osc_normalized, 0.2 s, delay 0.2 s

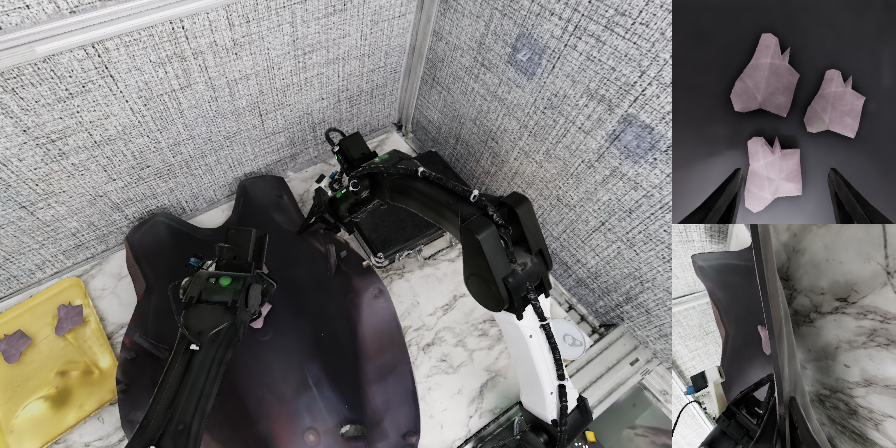R 514 -137 112, 18 81 -57, -39 -47 -79, 7. L 456 21 79, 36 -1 -93, 41 -90 17, 62. Camera 152 -2 752, 46 -27 -85, -51 -86 -1

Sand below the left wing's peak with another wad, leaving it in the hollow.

[-0.001, 0.005, 0.010, 0.011, 0.002, 0.003, 0.40, 0.069, 0.121, 0.105, 0.024, -0.051, -0.066, -0.35]
